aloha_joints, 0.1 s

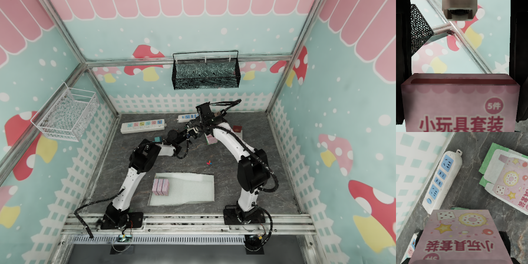R joints 26 100 90 -39 14 78, 443 -133 211, 68 6 -73, -61 -52 -60, 65. L joints -35 147 91 81 31 28, 465 -122 180, 35 -87 36, -60 -50 -62, 65. Camera -152 -93 922, 60 0 -80, -3 -100 -2
[-0.613, 2.566, 1.582, 1.419, 0.534, 0.493, 0.70, 0.454, 1.743, 1.565, -0.674, 0.237, 1.361, 0.70]

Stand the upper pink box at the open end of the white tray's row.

[-0.612, 2.566, 1.582, 1.419, 0.533, 0.492, 0.68, 0.456, 1.744, 1.566, -0.673, 0.241, 1.362, 0.65]
